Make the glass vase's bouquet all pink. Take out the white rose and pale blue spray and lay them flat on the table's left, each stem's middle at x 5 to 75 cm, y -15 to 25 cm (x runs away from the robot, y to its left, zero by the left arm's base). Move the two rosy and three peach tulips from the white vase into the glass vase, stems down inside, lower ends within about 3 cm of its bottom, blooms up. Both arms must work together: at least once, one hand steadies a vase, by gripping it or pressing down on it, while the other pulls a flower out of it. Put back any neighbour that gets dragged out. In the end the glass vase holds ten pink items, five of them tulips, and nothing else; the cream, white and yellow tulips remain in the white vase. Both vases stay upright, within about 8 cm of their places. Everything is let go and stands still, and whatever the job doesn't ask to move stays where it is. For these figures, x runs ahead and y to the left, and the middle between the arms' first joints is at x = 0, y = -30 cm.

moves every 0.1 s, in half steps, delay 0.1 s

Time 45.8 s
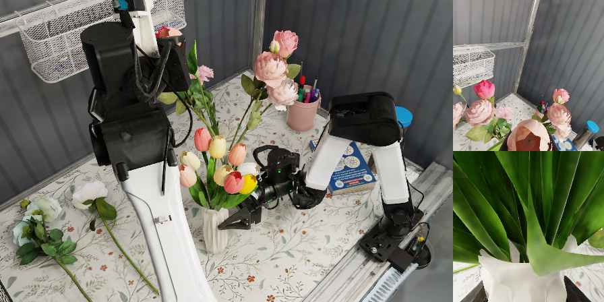C546 R490694382412504452452501588060 L479590395525508596594474477023

L515566558477490494500
L513566551477488500500
L509566548477488502500
L509562548480490505500
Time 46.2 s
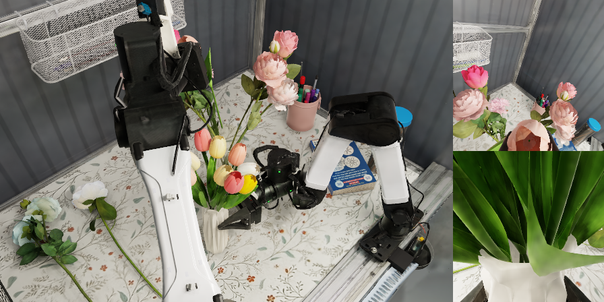C546 R490694382412504452452501588060 L484599405524517596593469482023

L508556546481490507500
L510554546483490508500
L512552545485492508500
L514560546483492510500
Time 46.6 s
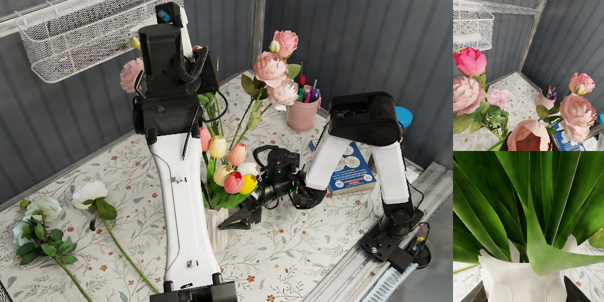C546 R490694382412504452452501588060 L488609412520527594595470488023

L516568548480492511500
L518576549478492511500
L518580549476492512500
L519582545476492512500
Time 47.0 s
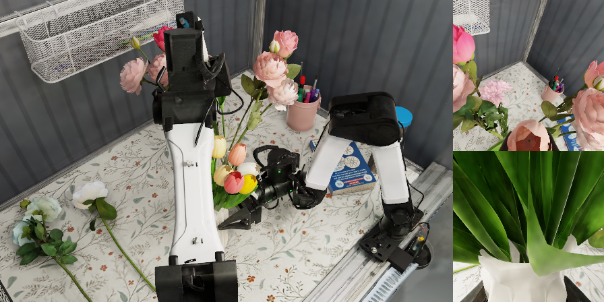C546 R490694382412504452452501588060 L492621420517537591596473493023

L517580542475492514500
L517584536475492516500
L516584533474492518500
L515584527472492519500
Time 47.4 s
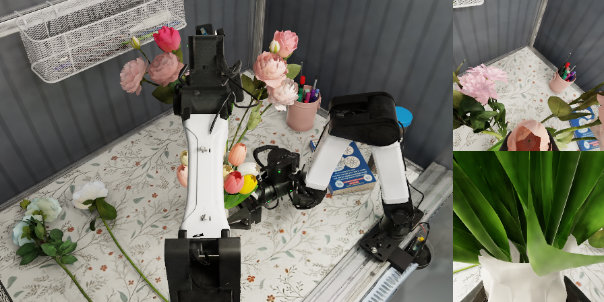C546 R490694382412504452452501588060 L497634427512549586598479498023

L516582523471494521500
L517560521478496519500
L517544519485498517500
L507526510490498512520
